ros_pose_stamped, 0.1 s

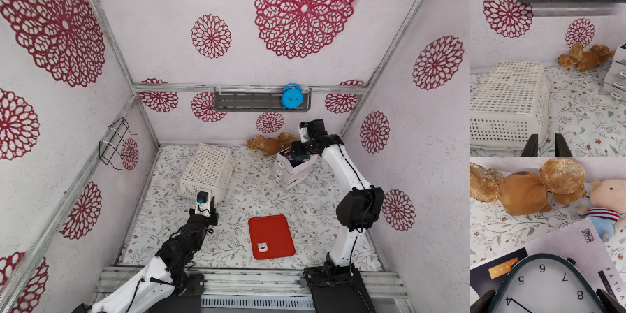R 500 -263 239, 60 4 -80, 7 -100 0, 83. L 247 163 253, 94 -26 -21, -26 -96 1, 15. Camera -119 87 937, 65 -3 -76, -5 -100 0
right_pose: {position: {x: 0.5002, y: -0.2630, z: 0.2388}, orientation: {x: -0.948, y: -0.034, z: -0.315, w: 0.009}}
right_gripper: {position: 0.0829}
left_pose: {position: {x: 0.2471, y: 0.1626, z: 0.2534}, orientation: {x: 0.770, y: -0.101, z: 0.624, w: 0.085}}
left_gripper: {position: 0.0154}

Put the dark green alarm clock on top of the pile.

right_pose: {position: {x: 0.5116, y: -0.2637, z: 0.2395}, orientation: {x: -0.941, y: -0.028, z: -0.336, w: 0.014}}
right_gripper: {position: 0.0772}
left_pose: {position: {x: 0.2471, y: 0.1626, z: 0.2537}, orientation: {x: 0.770, y: -0.101, z: 0.624, w: 0.085}}
left_gripper: {position: 0.0151}
